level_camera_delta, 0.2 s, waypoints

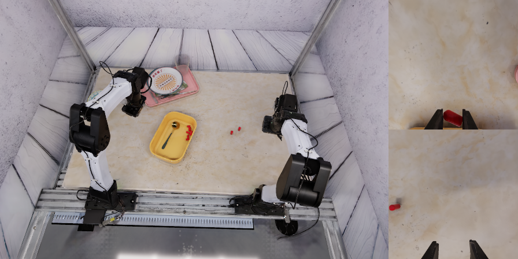R 341 829 471, 8 91 41, 98 0 -20, 29. L -263 838 549, -17 98 8, 36 -1 93, 17. Camera 951, 1 87 48, 100 -1 0

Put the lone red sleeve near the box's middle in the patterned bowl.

R500500500500500500501 L437487542504501492495
